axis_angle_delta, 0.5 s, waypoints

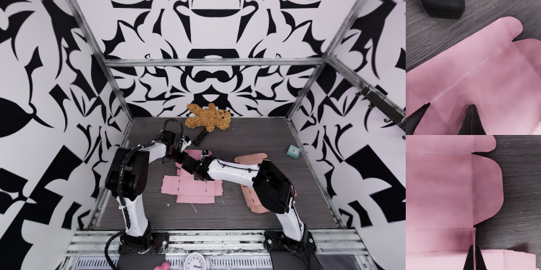R 302 41 35, 43 -10 -90, -7 -99 8, 1. L 398 151 22, 22 -52 -83, -59 -74 31, 0. Camera -48 65 802, 62 -1 -78, -1 -100 0

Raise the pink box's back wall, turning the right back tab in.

right position: -1.1 0.1 0.1; rotation: -0.05 -1.00 0.00 19.1; gripper: 0.0
left position: 0.6 -0.1 0.1; rotation: -0.27 -0.92 -0.27 1.0
